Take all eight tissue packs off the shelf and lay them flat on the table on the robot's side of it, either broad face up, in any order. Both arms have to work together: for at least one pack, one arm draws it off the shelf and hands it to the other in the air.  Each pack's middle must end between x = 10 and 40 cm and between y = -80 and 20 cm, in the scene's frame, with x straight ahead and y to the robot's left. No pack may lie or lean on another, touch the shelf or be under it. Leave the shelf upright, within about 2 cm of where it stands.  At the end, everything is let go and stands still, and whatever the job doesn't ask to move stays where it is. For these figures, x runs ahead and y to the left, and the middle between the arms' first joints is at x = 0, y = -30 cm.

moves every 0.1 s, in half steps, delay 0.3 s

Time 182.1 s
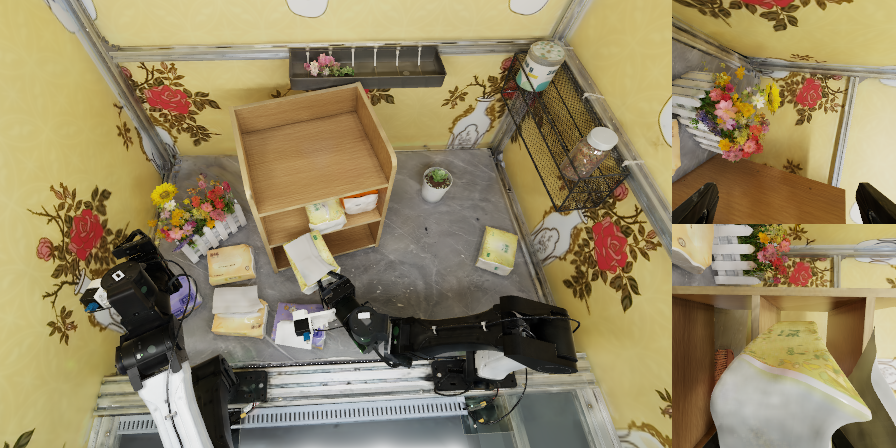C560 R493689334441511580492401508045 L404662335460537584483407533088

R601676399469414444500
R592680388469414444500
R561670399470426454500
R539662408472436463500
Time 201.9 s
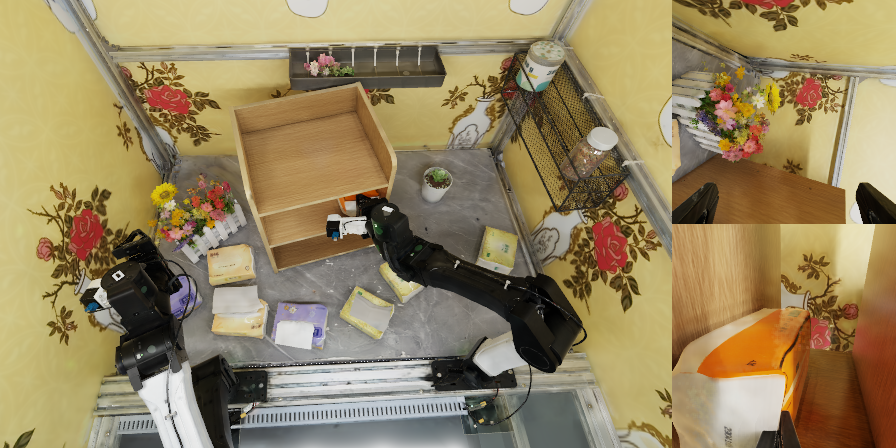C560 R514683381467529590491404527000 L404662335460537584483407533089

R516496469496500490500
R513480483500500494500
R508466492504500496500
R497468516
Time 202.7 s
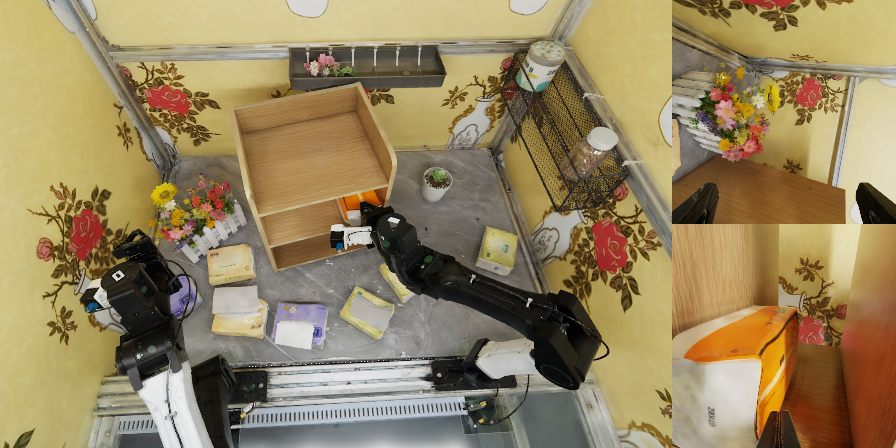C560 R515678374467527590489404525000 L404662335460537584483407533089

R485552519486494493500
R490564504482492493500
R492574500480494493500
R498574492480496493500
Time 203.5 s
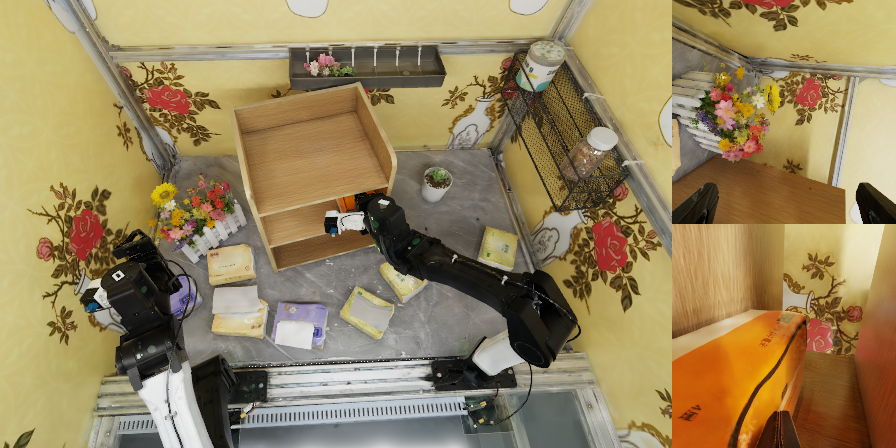C560 R513683384468532589487405529000 L404662335460537584483407533089

R526582425479496487500
R523566429481496485500
R521550439485498485500
R516524455491498488500
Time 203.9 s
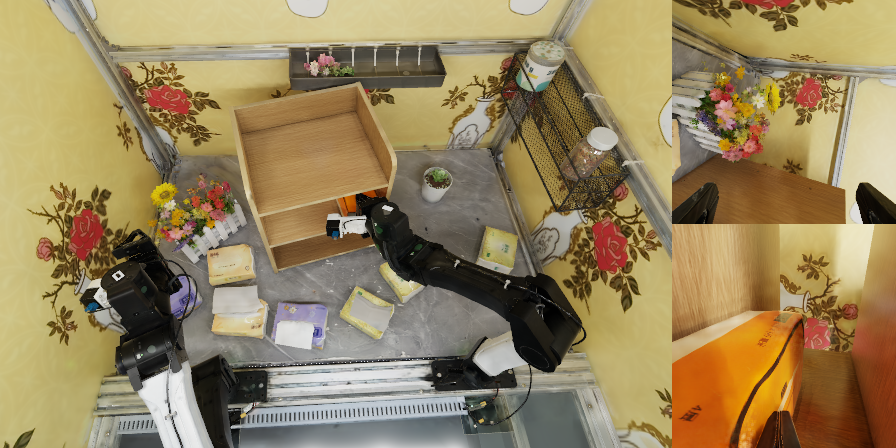C560 R514683381467529590491404527000 L404662335460537584483407533089

R516496465496500490500
R518482459500500494500
R521468449506500496500
R528476427510500500514
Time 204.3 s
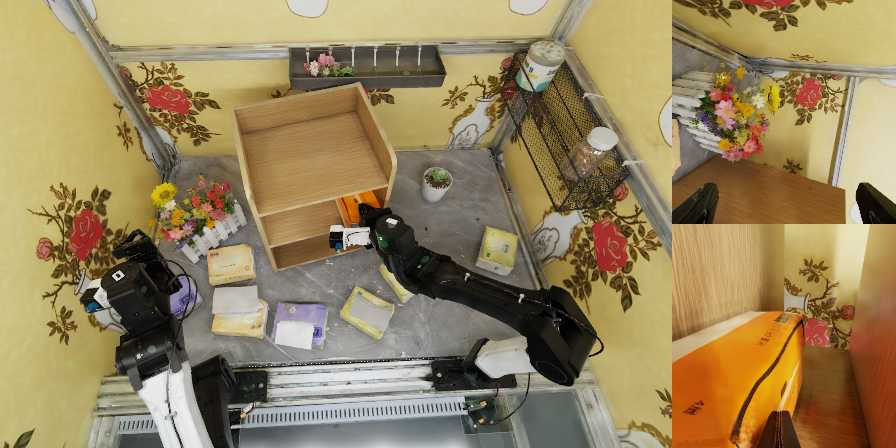C560 R515682374466529589490404527000 L404662335460537584483407533089

R534496414510500498507
R534534424512502499532
R529550441518502503526
R524564463522504507540
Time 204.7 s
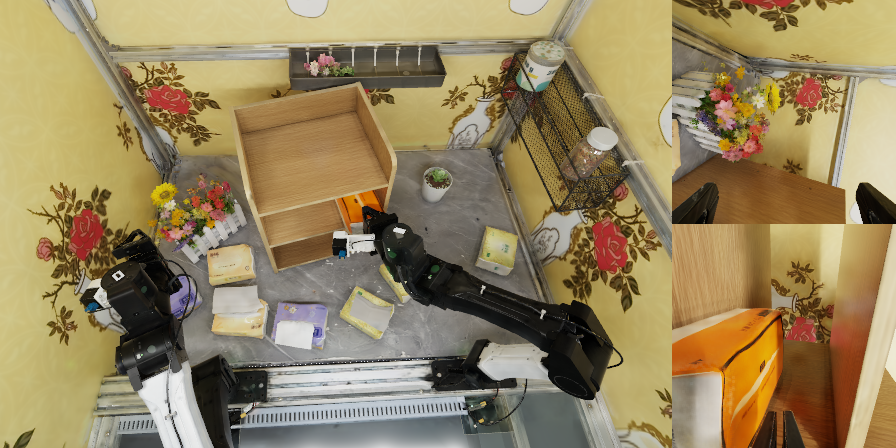C560 R517676366465524590491403522006 L404662335460537584483407533089

R519562475527504511540
R513532485527502515540
R506510490523502517523
R502480494519500517509
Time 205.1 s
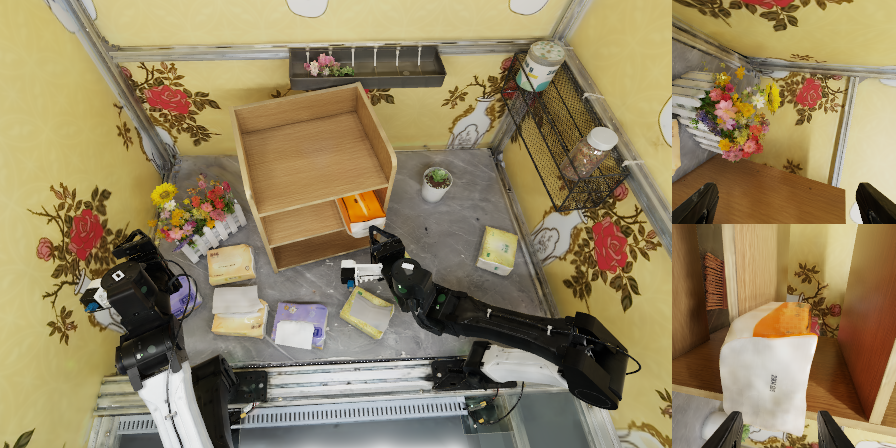C560 R521687356465519592488402516055 L404662335460537584483407533089

R500474496513500515500
R500484494508500508500
R502498494
R502508494
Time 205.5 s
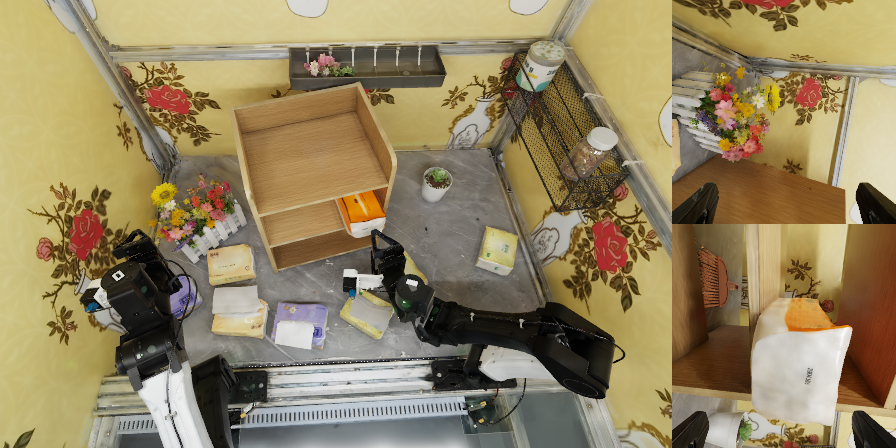C560 R522692355465509593493400507088 L404662335460537584483407533089

R502512494
R500512494
R500508496
R500504498
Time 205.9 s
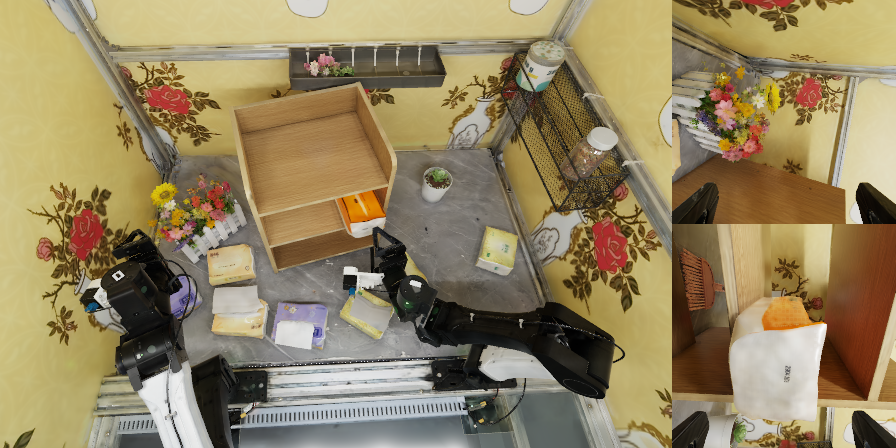C560 R522689355465505594496400504088 L404662335460537584483407533089

hold
hold
hold
hold
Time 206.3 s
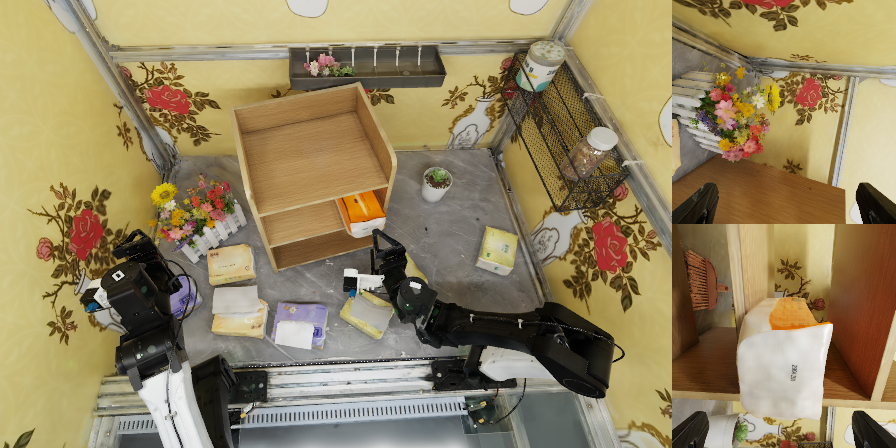C560 R522690355465505594495400504088 L404662335460537584483407533089

R496500506
R491500514
R485500529498500500500
R476494545
R471482559
R469478561500498506500
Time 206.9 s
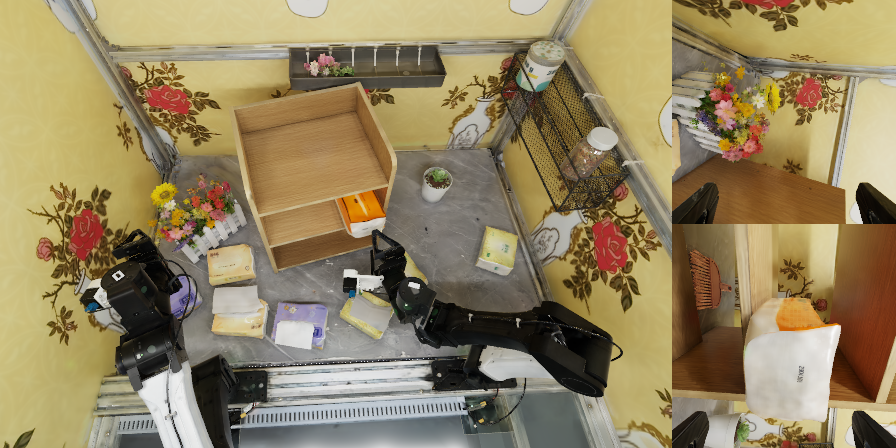C560 R522691355465506593494400505088 L404662335460537584483407533089

R469476557500496506500
R471478553500496506500
R476486539500494504495
R483496527500494504495
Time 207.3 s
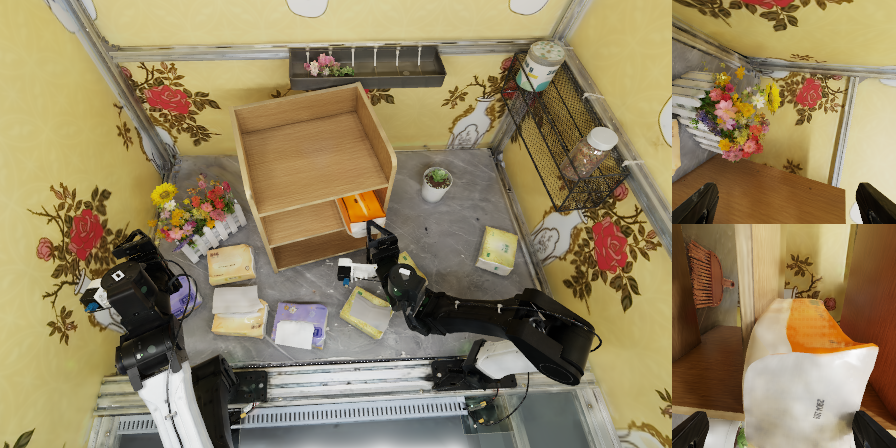C560 R520694362468509594492401507088 L404662335460537584483407533089

R487496513500496504490
R490492510502496504490
R492486508504498506490
R492490506504498504490
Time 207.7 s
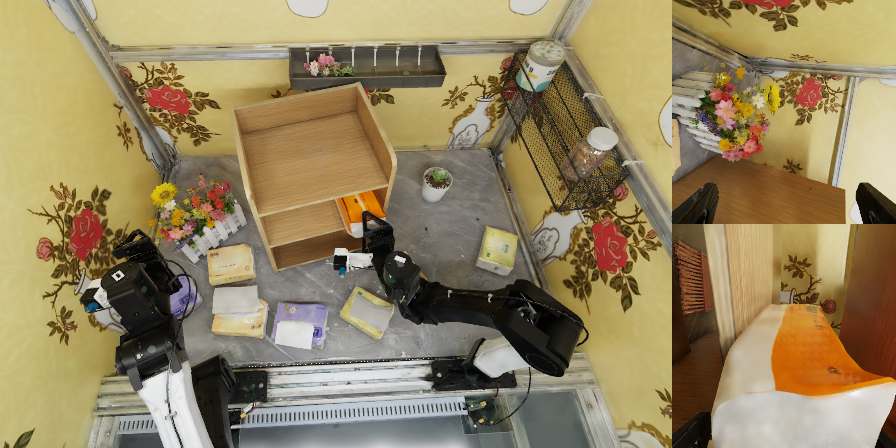C560 R518692368467509594493401507084 L404662335460537584483407533089

R492490504502498504490
R494490504502498502490
R496486504502498502490
R498484504502498502490
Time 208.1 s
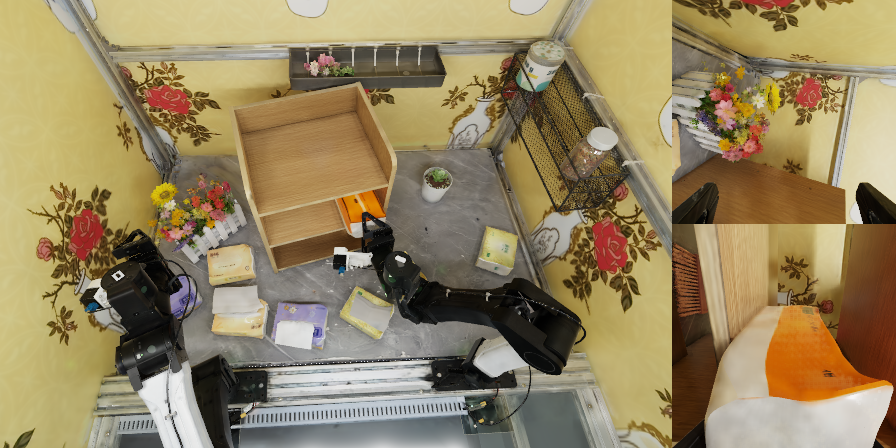C560 R517692369467508594494400506068 L404662335460537584483407533089

R496484504502498504490
R496482504502498504490
R496482504502498504495
R496482504502498504495
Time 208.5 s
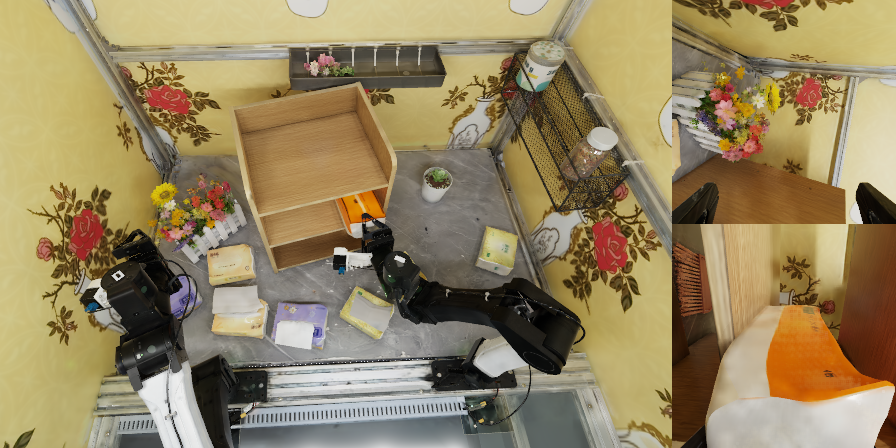C560 R517693369467508594494400507062 L404662335460537584483407533089

R494482502502498504495
R494482502502498504505
R496484502
R498484502
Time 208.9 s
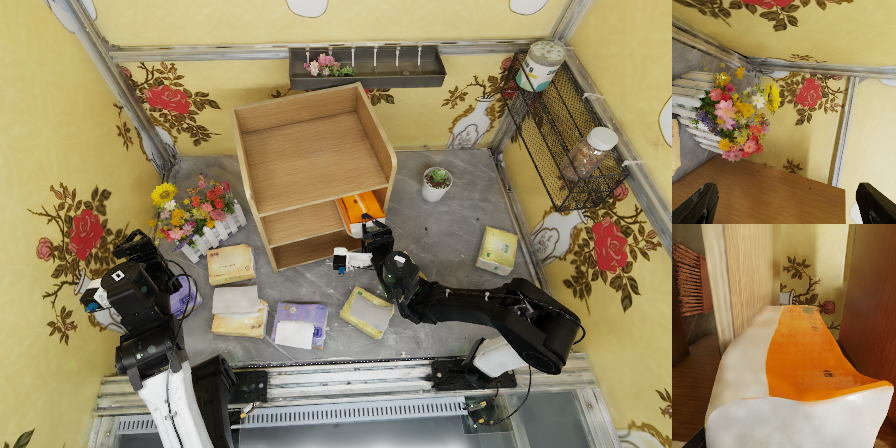C560 R517693369467508594494400507061 L404662335460537584483407533089

R500486502
R502486502
R502488502
R502490502
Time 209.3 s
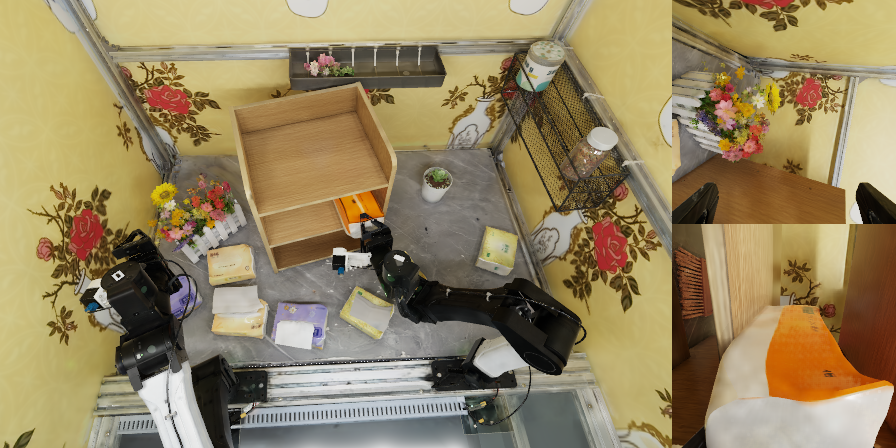C560 R516692369465509593493401507061 L404662335460537584483407533089

R502492502
R502494502
R502494502
R502494500
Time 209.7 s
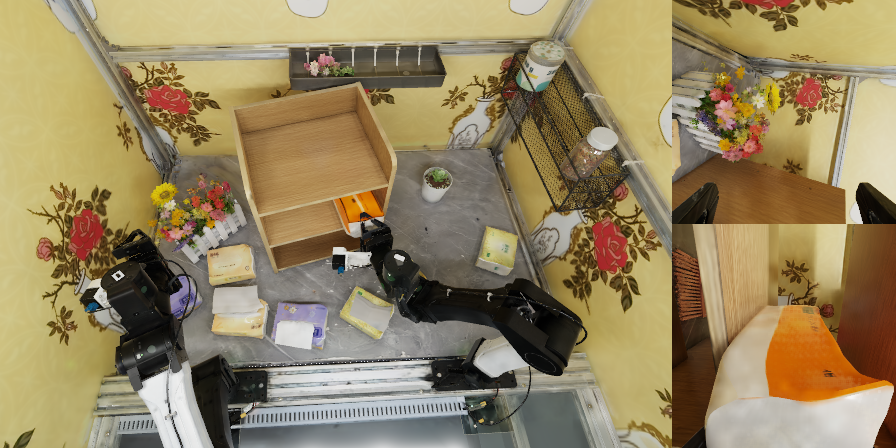C560 R516692369465509593494400507061 L404662335460537584483407533089

R500494500
R500496500
hold
hold
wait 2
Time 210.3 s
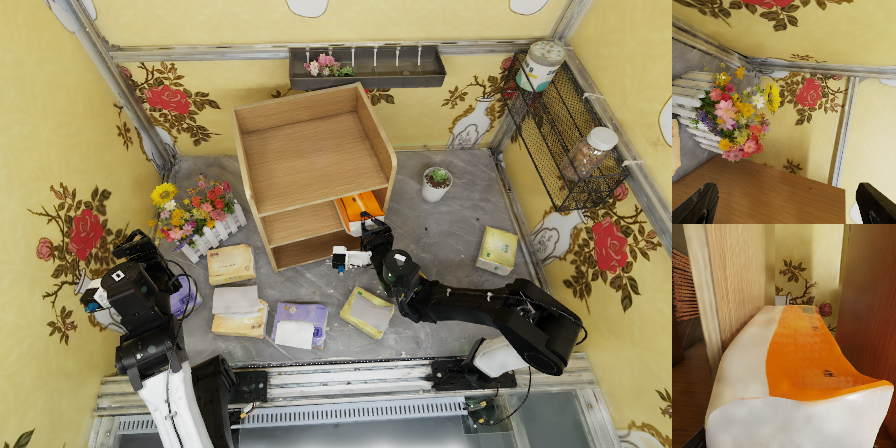C560 R516691369465507593495400506061 L404662335460537584483407533089

hold
R505500484
R507498470
R519496439
R528508413
R538524386494502490500
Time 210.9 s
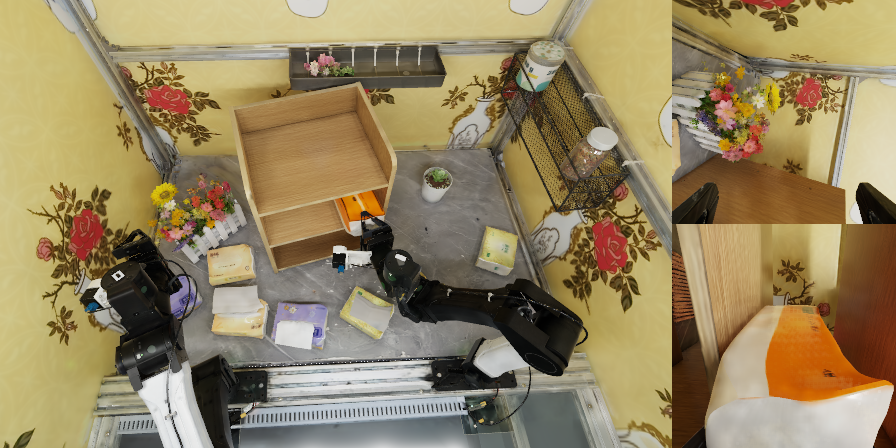C560 R516689369465506593496400505061 L404662335460537584483407533089

R546532376493504488500
R567554393485518483500
R588570416479530479500
R618594468469550474500
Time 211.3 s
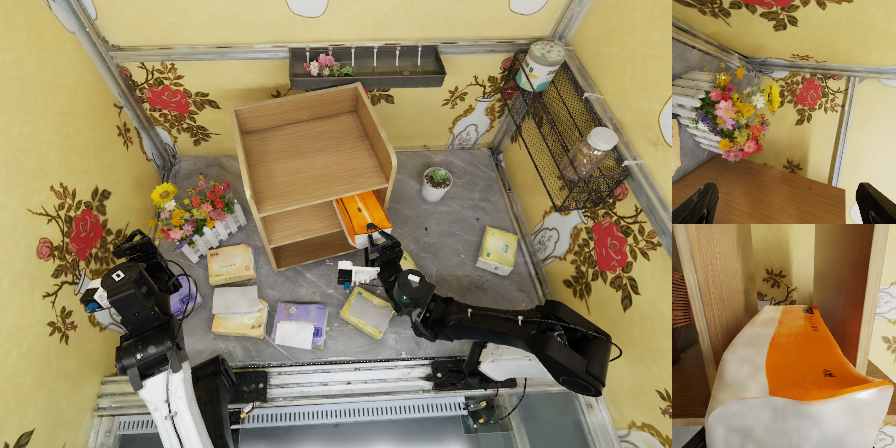C560 R519683354461501592502400502061 L404662335460537584483407533089

R636616503462560468500
R650620541460554464500
R653610564464542464500
R648590577467522472500
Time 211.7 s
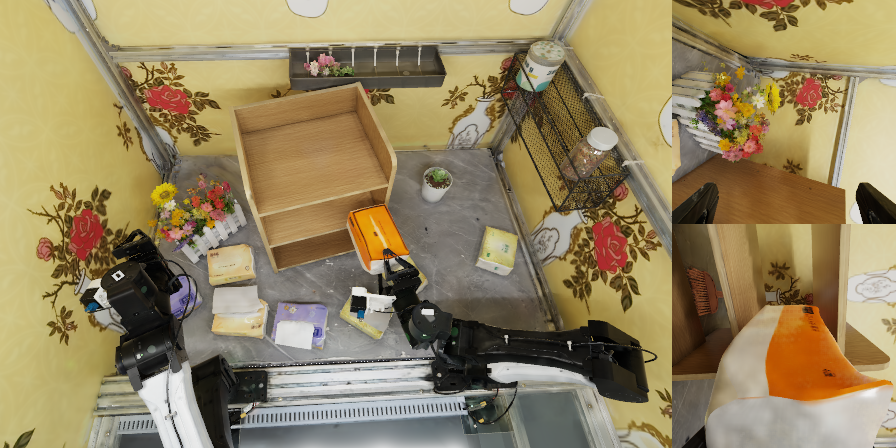C560 R528685340469507595506401509061 L404662335460537584483407533089

R628590576467502476500
R603604565465482478500
R579610554465466486500
R560620537466454496500
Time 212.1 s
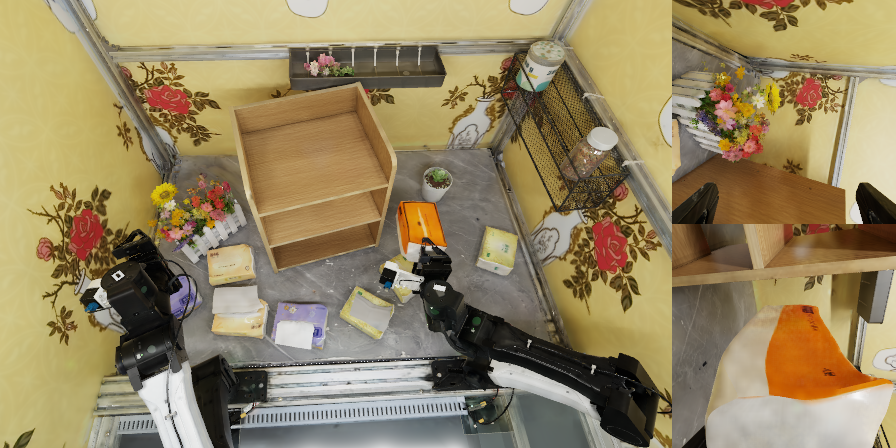C560 R551692351495519598506402520061 L404662335460537584483407533089

R547618528472450507500
R509608516480450507500
R479590511490454508500
R456564506498460506500
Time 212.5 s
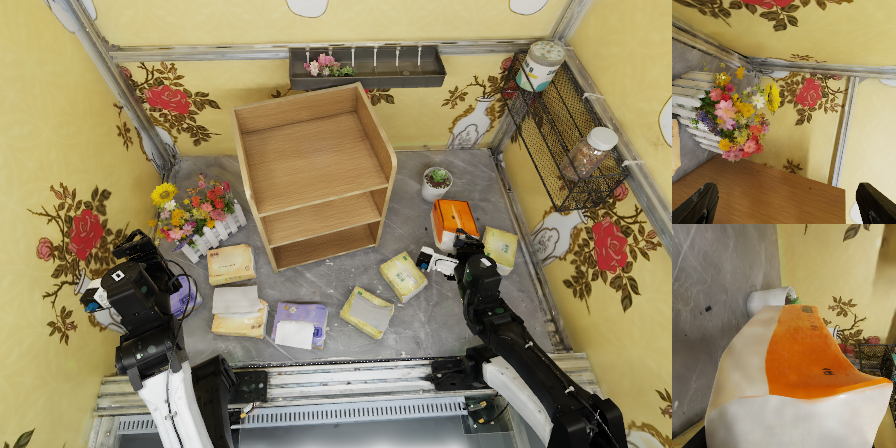C560 R577704363503533594504406533061 L404662335460537584483407533089

R464544508504474504500
R478534505500486504514
R488536501494492504512
R490538496488494503518
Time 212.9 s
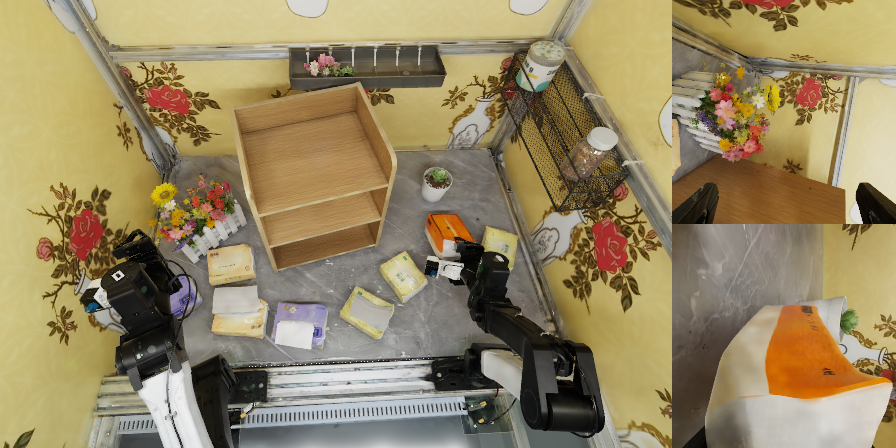C560 R581722366487546588503411546061 L404662335460537584483407533089

R494552492480496505511
R494552490478498505511
R497548488478498505505
R495542484482498503500
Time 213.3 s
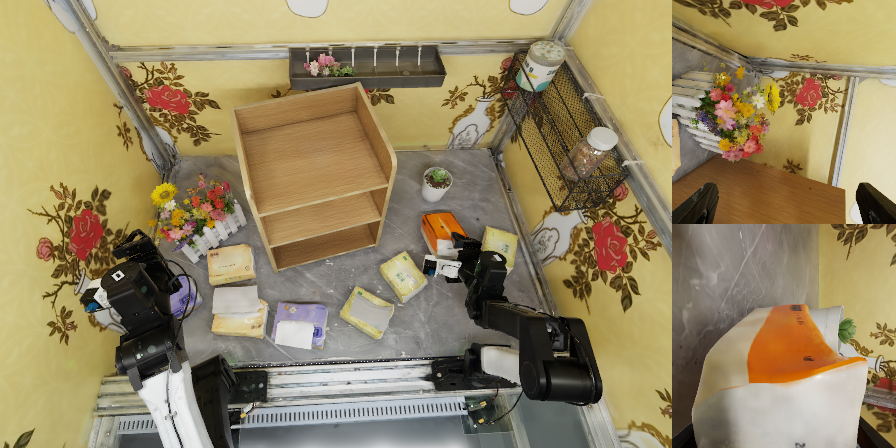C560 R580724369484543589503410544081 L404662335460537584483407533089

R495542482482498503500
R493544480482498503500
R493544480482498503500
R493542480482498503500
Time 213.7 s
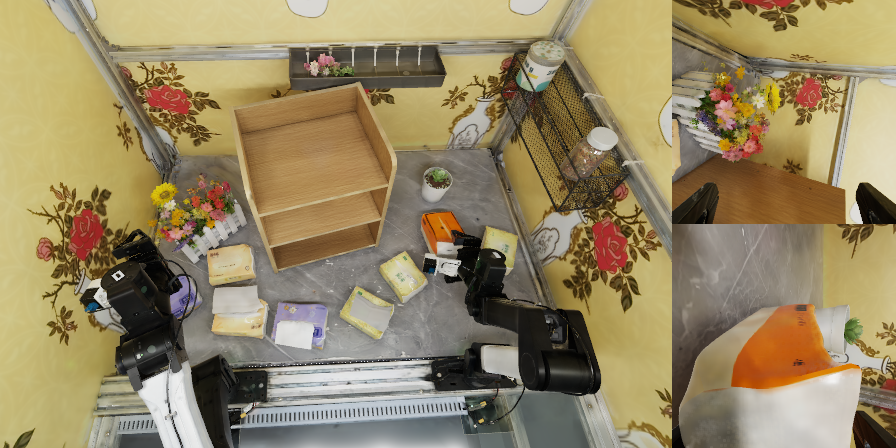C560 R580725370484545588503411546088 L404662335460537584483407533089

R493542480482498503500
R495538480484498501500
R495532482486498501500
R497524484488498501500
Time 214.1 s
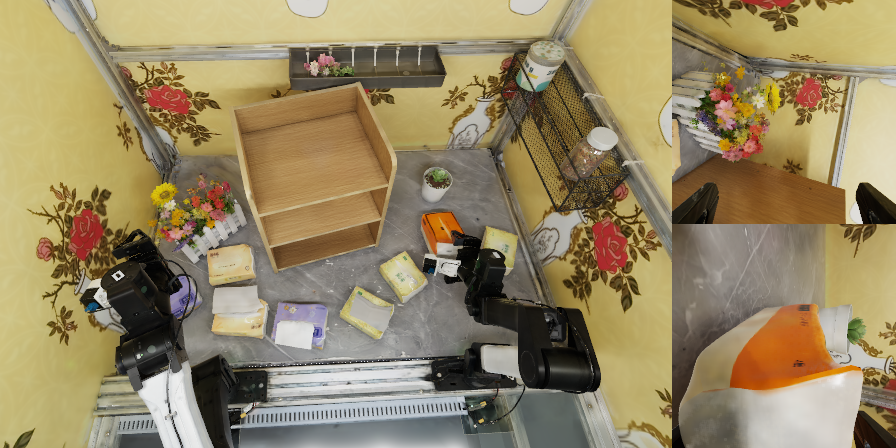C560 R580726370484546587504412547088 L404662335460537584483407533089

R497518488492498502500
R496512490
R498506494
R498504496
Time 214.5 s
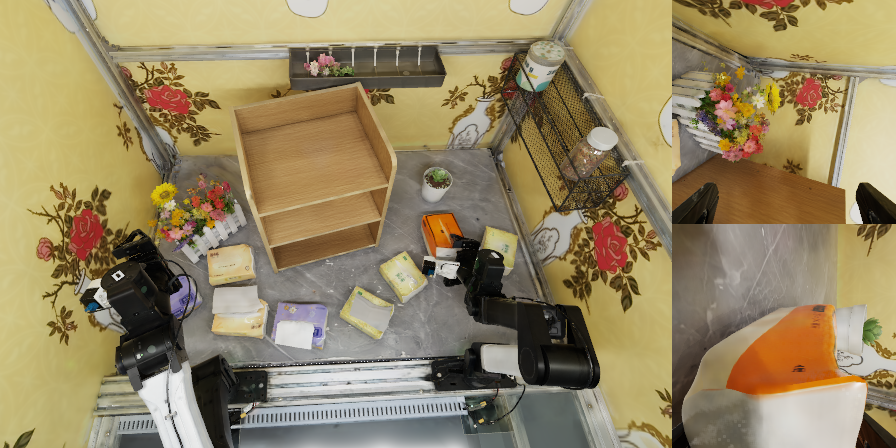C560 R580729368483550585504414551088 L404662335460537584483407533089

hold
hold
hold
R502496502
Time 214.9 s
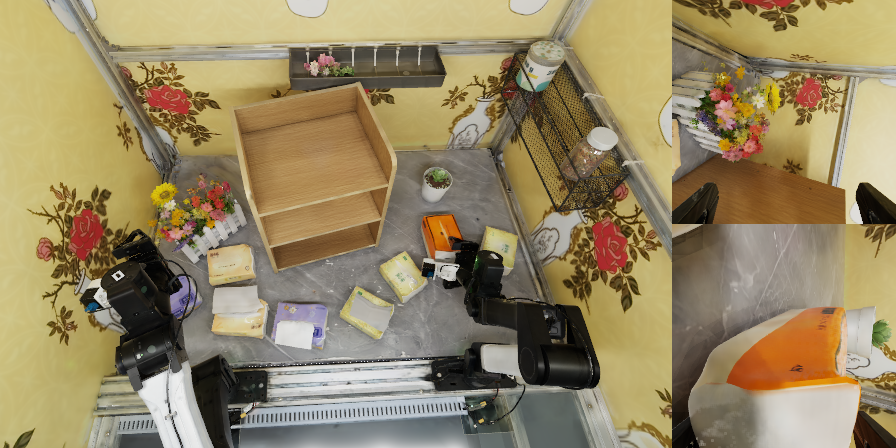C560 R580730367483552584504416553088 L404662335460537584483407533089

R502496502
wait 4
R500498500498500498500
R502500496492500498500
R505502486480500495500
R507502480470500491500
R509482474468500490500
R512470463466500490500
R514444453470502491500
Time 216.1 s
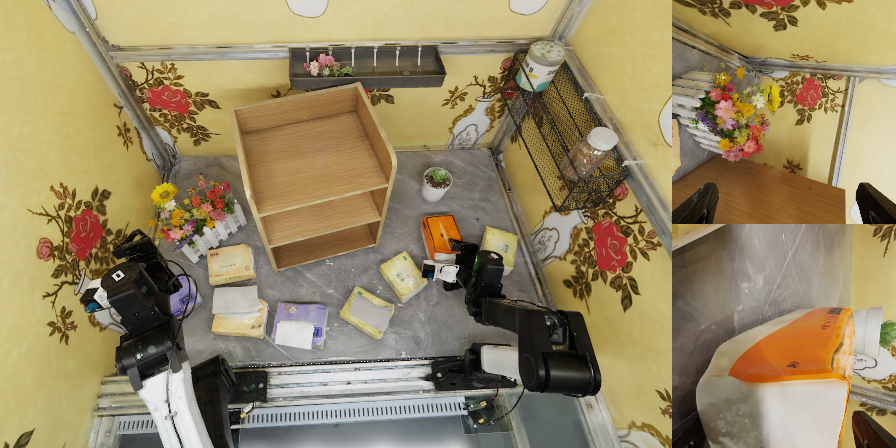C560 R580730366482556581504418557088 L404662335460537584483407533089

R513428443472502493500
R515412447476502495500
R514404453476502495500
R508428460476502497500
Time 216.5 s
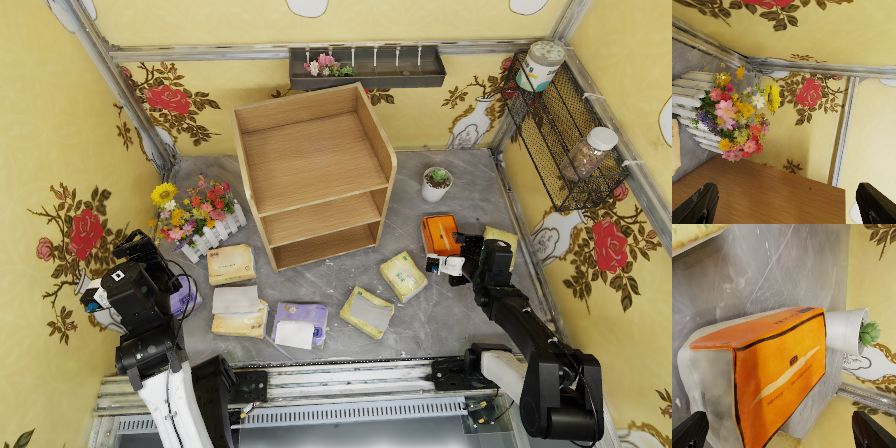C560 R580718364483560578501421561088 L404662335460537584483407533089

R504450464476500497500
R502490468478500499500
R501508472480500497500
R503514480486500497500
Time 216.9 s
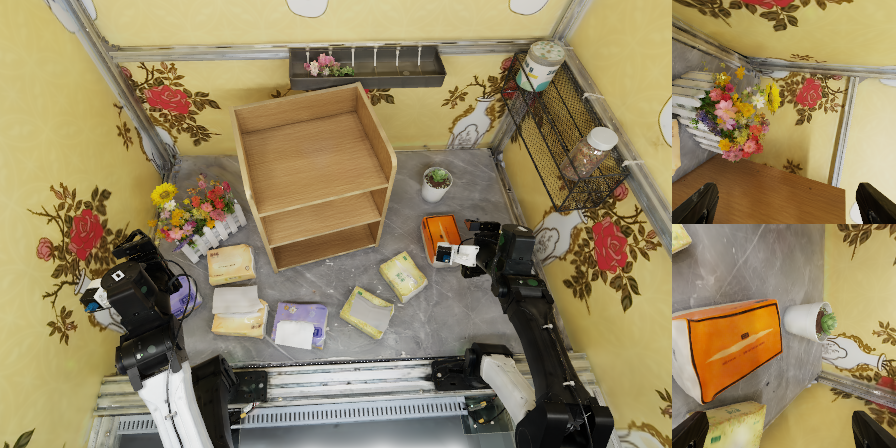C560 R581700362485561578501421561088 L404662335460537584483407533089

R503508486490500498500
R504500492494500498500
R504498494
R504496498
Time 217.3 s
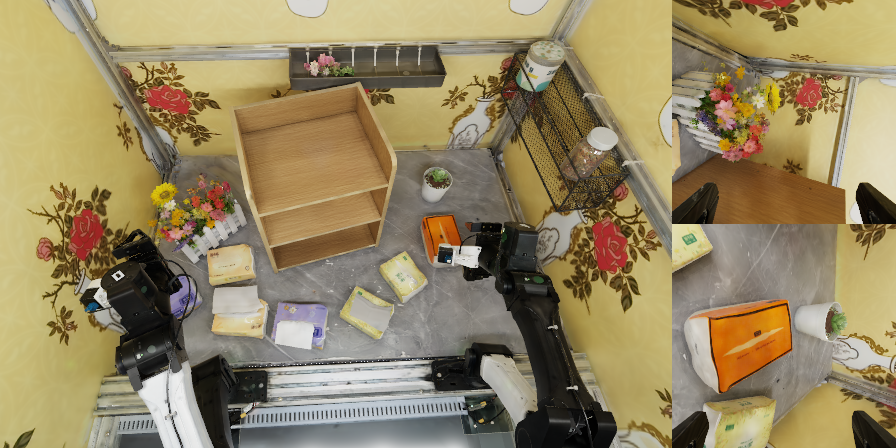C560 R581699359484566573501426567088 L404662335460537584483407533089

R504498498
hold
hold
hold
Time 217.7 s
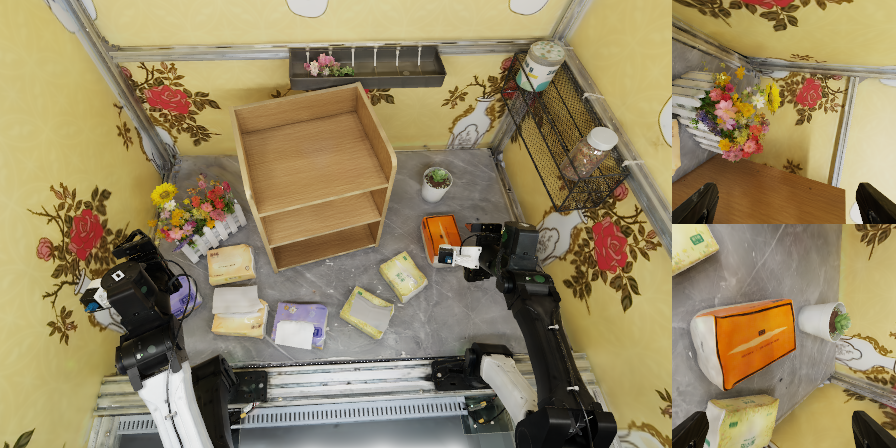C560 R581699358484568572501427569088 L404662335460537584483407533089

hold
hold
hold
hold
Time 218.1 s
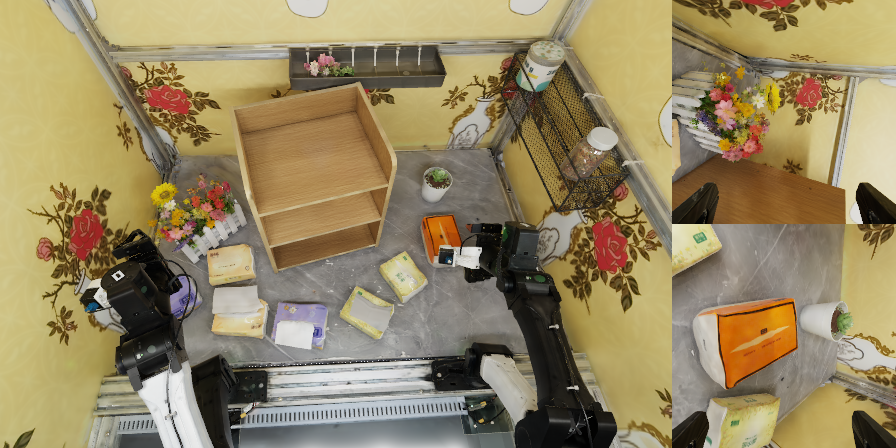C560 R582699358485569571500428569088 L404662335460537584483407533089

hold
hold
hold
hold
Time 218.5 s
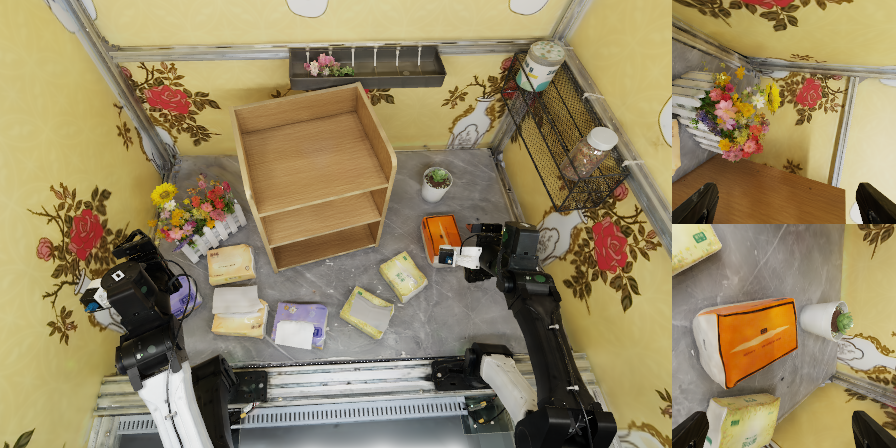C560 R582699358485569571500428569088 L404662335460537584483407533089

hold
hold
hold
hold
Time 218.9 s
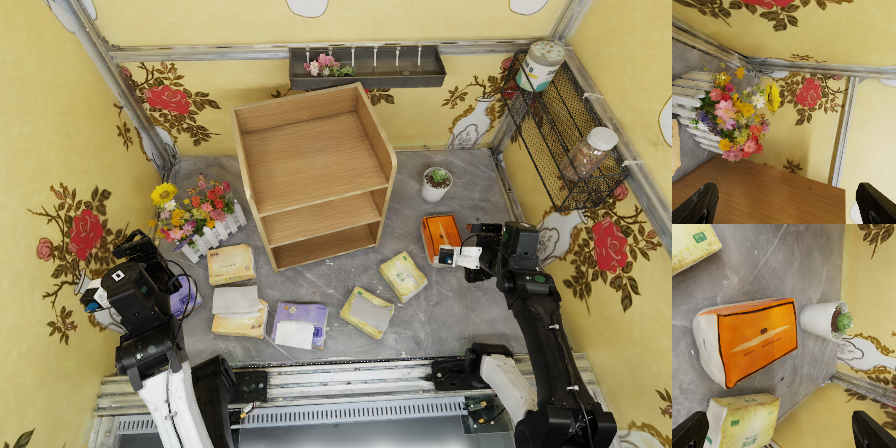C560 R582699358485569571500428569088 L404662335460537584483407533089

done
